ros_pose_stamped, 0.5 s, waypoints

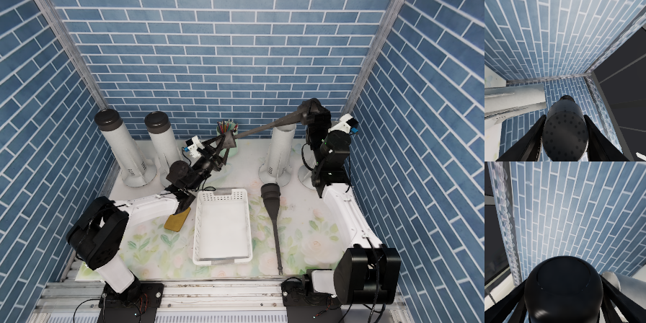R 448 -300 431, 98 6 19, 20 -25 -95, 86. L 403 -9 344, 72 -62 33, -24 23 94, 54. Camera -128 -57 881, 64 -2 -77, -1 -100 1
right_pose: {position: {x: 0.4483, y: -0.2996, z: 0.4308}, orientation: {x: -0.518, y: 0.370, z: -0.598, w: 0.487}}
right_gripper: {position: 0.0860}
left_pose: {position: {x: 0.4031, y: -0.0094, z: 0.3441}, orientation: {x: 0.525, y: 0.246, z: 0.334, w: 0.743}}
left_gripper: {position: 0.0544}

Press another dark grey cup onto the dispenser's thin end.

right_pose: {position: {x: 0.4478, y: -0.3031, z: 0.4332}, orientation: {x: -0.514, y: 0.373, z: -0.597, w: 0.490}}
right_gripper: {position: 0.0452}
left_pose: {position: {x: 0.4057, y: -0.0068, z: 0.3512}, orientation: {x: 0.523, y: 0.247, z: 0.337, w: 0.743}}
left_gripper: {position: 0.0142}
